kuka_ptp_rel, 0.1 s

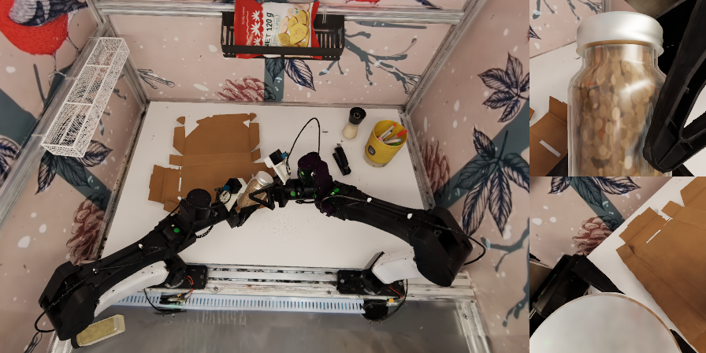R joints 47 81 46 9 -35 24, 212 52 193, 10 93 -36, 74 -31 -59, 72. L joints -43 44 16 13 13 1, 198 73 169, 54 -80 -28, -82 -57 6, 62. Camera -160 29 929, 50 1 -87, 3 -100 1

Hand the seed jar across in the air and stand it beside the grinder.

R: PTP_REL {A1 -0.02, A2 -0.05, A3 -0.19, A4 0.23, A5 0.18, A6 0.06}
R: GRIP(30.1)
L: GRIP(21.0)
